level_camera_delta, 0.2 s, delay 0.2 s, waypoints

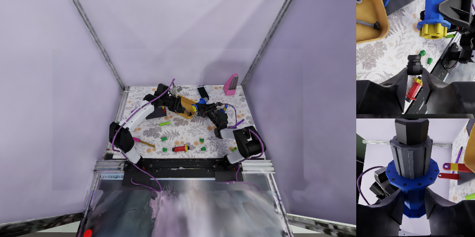R 119 723 526, -57 -15 81, -10 99 12, 34. L 9 720 482, 79 58 20, 57 -56 -60, 26. Camera 958, -2 86 51, 100 2 0

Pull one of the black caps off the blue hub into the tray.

R499497499529508461466 L476545579508494530474
